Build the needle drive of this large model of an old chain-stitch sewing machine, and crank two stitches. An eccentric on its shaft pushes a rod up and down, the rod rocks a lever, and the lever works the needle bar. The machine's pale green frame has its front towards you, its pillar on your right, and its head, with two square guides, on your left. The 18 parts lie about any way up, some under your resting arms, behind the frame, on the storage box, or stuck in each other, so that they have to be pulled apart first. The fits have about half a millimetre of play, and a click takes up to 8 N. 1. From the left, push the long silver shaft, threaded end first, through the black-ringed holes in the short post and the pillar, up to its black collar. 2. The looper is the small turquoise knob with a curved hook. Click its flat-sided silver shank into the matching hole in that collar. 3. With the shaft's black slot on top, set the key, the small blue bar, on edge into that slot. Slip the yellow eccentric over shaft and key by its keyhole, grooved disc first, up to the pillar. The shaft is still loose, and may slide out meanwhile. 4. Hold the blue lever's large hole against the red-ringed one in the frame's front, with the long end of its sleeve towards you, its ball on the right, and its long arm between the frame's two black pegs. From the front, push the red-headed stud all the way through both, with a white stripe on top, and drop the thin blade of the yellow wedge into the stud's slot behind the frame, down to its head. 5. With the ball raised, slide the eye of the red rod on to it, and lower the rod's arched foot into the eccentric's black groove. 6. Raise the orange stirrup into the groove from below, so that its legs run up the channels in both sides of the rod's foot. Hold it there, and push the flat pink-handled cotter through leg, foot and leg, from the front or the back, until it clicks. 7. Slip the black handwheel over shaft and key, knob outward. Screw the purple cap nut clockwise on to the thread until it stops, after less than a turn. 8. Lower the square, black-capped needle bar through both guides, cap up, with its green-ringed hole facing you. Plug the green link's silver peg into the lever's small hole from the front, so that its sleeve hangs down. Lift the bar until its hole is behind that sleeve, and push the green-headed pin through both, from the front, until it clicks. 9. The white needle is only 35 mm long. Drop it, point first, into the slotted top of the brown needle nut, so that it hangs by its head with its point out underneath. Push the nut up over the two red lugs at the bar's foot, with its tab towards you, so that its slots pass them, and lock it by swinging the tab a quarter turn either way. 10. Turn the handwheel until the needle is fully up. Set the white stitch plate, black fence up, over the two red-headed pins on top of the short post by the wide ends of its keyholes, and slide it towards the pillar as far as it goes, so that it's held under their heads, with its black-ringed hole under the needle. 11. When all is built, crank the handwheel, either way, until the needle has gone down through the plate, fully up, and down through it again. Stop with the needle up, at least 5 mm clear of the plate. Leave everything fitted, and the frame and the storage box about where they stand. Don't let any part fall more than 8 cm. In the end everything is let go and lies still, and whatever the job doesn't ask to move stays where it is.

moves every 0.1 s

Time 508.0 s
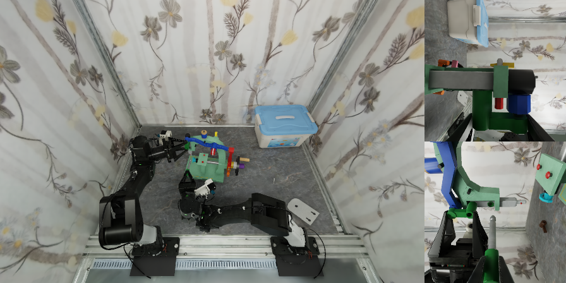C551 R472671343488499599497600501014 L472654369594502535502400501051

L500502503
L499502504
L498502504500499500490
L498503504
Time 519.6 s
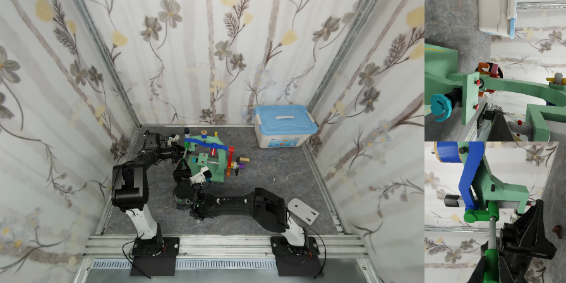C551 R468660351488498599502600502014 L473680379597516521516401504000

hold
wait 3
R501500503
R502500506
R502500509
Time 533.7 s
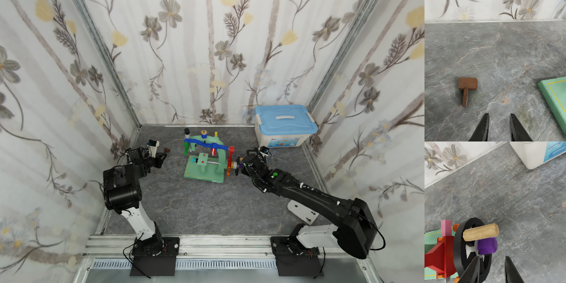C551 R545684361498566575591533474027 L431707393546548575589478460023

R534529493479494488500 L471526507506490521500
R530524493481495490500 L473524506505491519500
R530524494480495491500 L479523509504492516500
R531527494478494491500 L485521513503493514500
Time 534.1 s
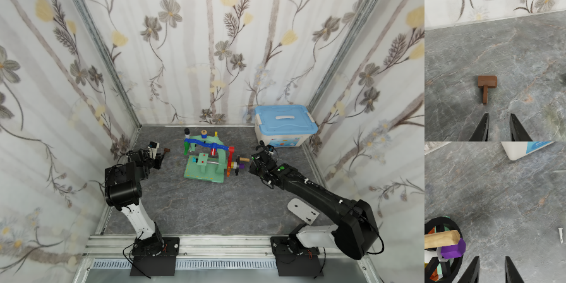C551 R556688362502577564594521472027 L426712395535549580593494463023

R528527494480495492500 L489519512502493511500
R530531493478495493500 L491515508501494508500
R530532492476495494500 L492509505500495506500
R526528493478496496500 L492507503500496504500
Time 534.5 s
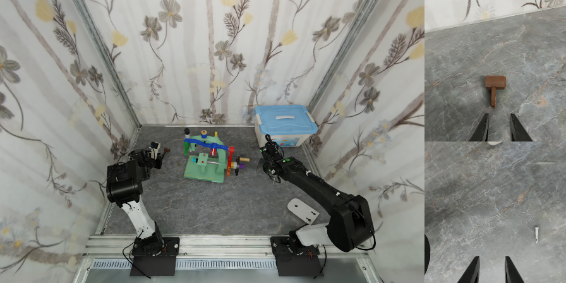C551 R568695363506587549595510470027 L425714398530549582594500466023

R528528493477496497500 L493509501499496504500
R529529491475496498500 L493509501499497503500
R526527491477497499500 L494509500498497503500
R524527490478497500500 L495509500498497502500
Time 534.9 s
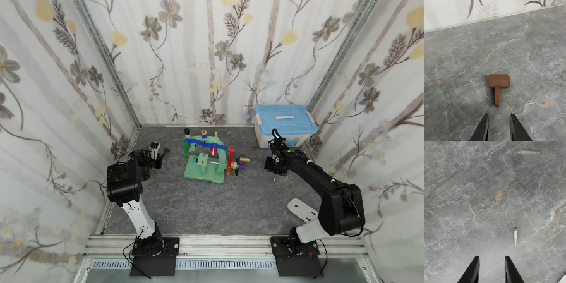C551 R578700364508594532595503469027 L424715398528549582595502467023

R520525487479497502500 L497506500
R518523488481498502500 L498503500
R516521489483499502500
R510518488485498502500
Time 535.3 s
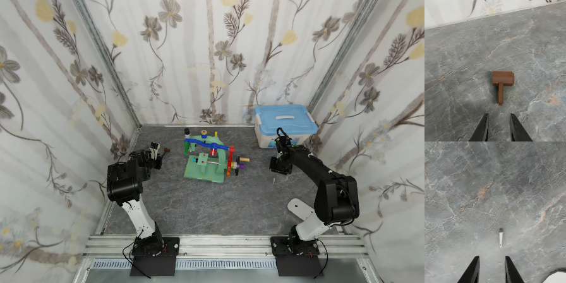C551 R585705364506598520595501469027 L423717398525550583595502469023

R505517488487498502500
R502517489489499501500
R501518489490500501500
R502518490490500501500
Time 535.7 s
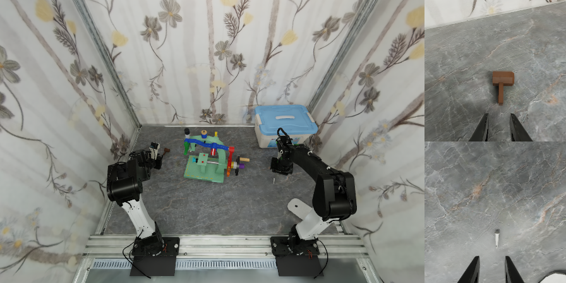C551 R586708364505599515596500471027 L423717398525550583595502469023

R503518491491501501500
R503518491491501501500
R501515491492501501500
R500512492493500501500
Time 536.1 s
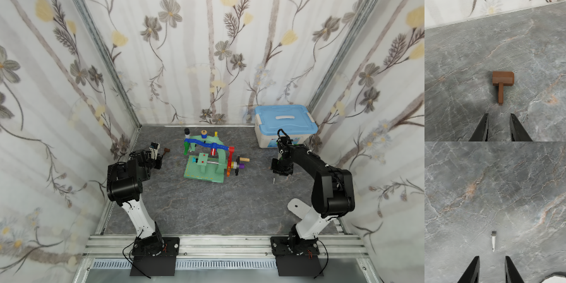C551 R587710364504599512595499470027 L423717398525550583595502469023

R499510492494500501500
R499510492494501501500
R499510492494501500500
R499510492494501500500
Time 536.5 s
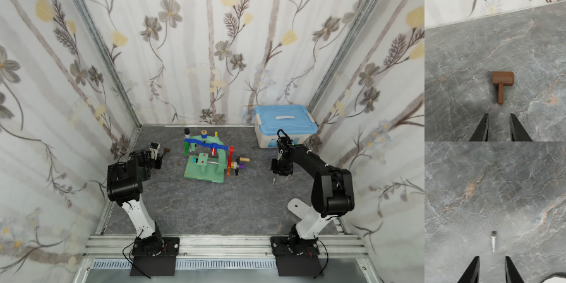C551 R587711364504599511596499471027 L423717398525550583595502469023

R499508493495501500500
R499504494496501500500
R499502496
R499501497
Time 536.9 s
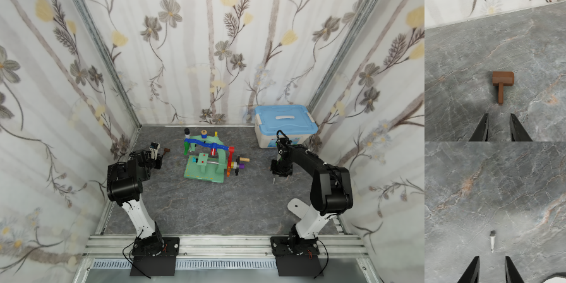C551 R587712363504600508596499471027 L423717398525550583595502469023

hold
hold
hold
hold
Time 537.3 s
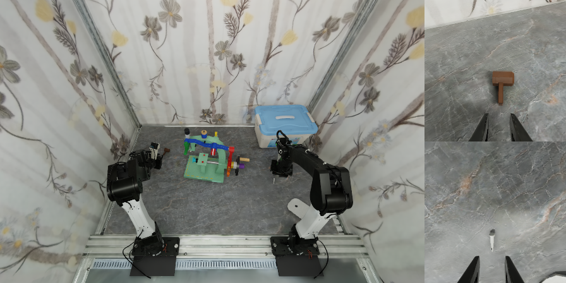C551 R587713362504600507595498470027 L423717398525550583595502469023

R500507500 L503504505
R500515500 L505508511501501499500
R500520501 L506511515
R500523499 L503509518
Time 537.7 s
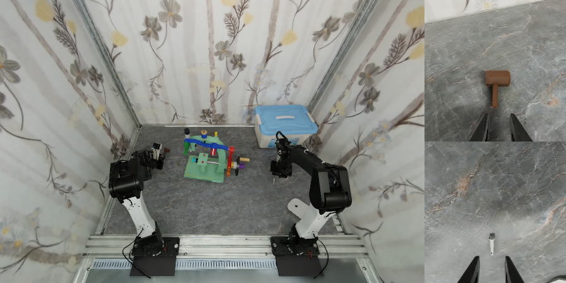C551 R587715362504600506595498470027 L426721400528552581594501467023

R500521499 L501503517504499500500
R500516500 L498498515504499501500
R500513500 L497498513504498501500
R500513499 L497499513503498501500
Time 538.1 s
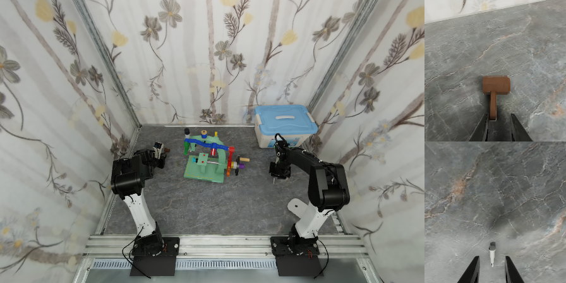C551 R587719363504600506595498470027 L427722403529550582594501466023

R500514498 L498501513502498501500
R501515498 L498502513502498501500
R501515498 L497502513502497501500
R500512498 L495501510502497501500
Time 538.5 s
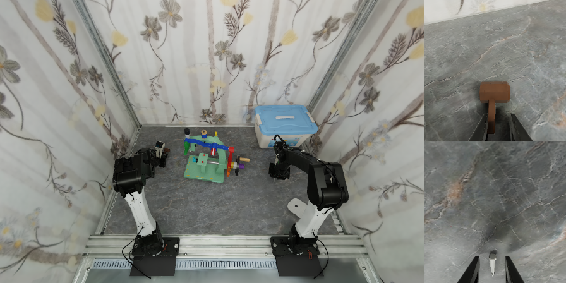C551 R587722363504600506595498470027 L428723405530550582594501465023

R500509497 L495499508502497501500
R500507497 L494498506502497501500
R500506496 L494497506502497501500
R500506495 L494498506501497501500
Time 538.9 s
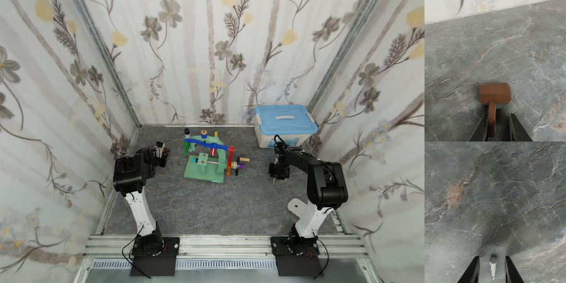C551 R587723364504600507595498470027 L428723405529550582594501466023

R501506495 L494498506501497501500
R501505496 L495498505
R500502499 L497500502
hold
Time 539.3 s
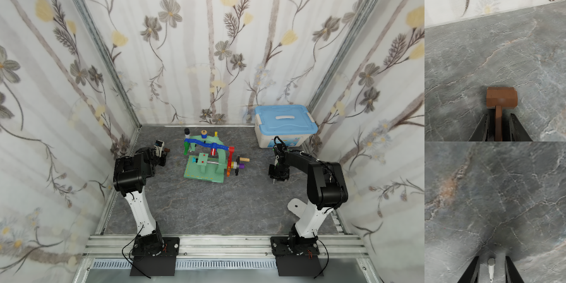C551 R587724362504600506595498470027 L427722407527549583595502468023

hold
hold
hold
hold
R500500499500500500473 L500500500500500500477
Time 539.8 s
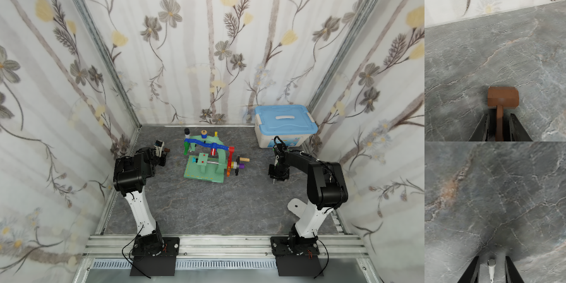C551 R587724363504600506595498470019 L426723407527549583595502468015

R500500499499500500473 L500500500500500500477
R500500499500500500490 L500500500500500500493
R500500500500500500495 L500501499500500500495
R500500500500500500495 L501501499500500500495
R500500500500500500495 L501501499500500500495
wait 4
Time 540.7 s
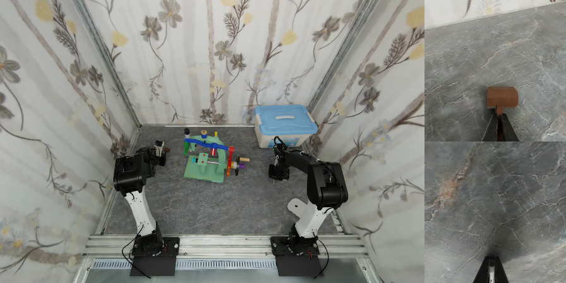C551 R587724362504600506595498470006 L426722407526549583595503468006

hold
hold
L500501498
L500502499
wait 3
R500488500 L499489500
R500476500 L499477500
R495466501506495503495 L501463487502504507495
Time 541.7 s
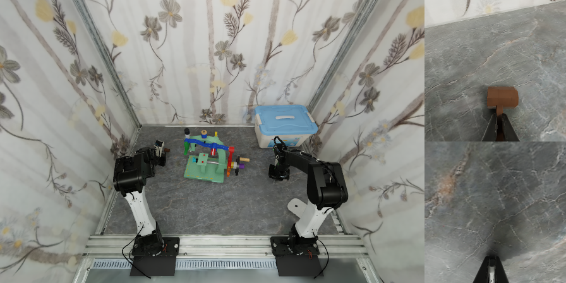C551 R587723362504600505595498470006 L427722406527550583595502468006

R489457503513491507495 L503450475505507513495
R483458502517488508495 L504449465508510517495
R479466499516486508495 L506459461508511519495
R477477498514486508495 L506474462506510518495
